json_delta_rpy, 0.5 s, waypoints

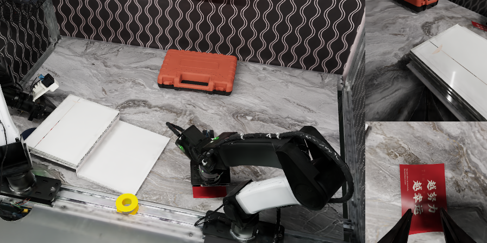R 140 -190 29, 46 7 -89, 24 -97 5, 52. L 292 343 24, 33 -76 -57, -84 -51 20, 0. Camera -569 -286 938, 70 17 -70, 23 -97 0

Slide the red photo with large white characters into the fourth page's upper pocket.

{"right": {"position": {"x": 5.9, "y": 3.7, "z": -4.8}, "rotation": {"roll": 2.5, "pitch": -0.1, "yaw": 1.6}}, "left": {"position": {"x": 0.0, "y": 0.0, "z": -0.1}, "rotation": {"roll": 0.0, "pitch": -0.1, "yaw": -0.1}}}
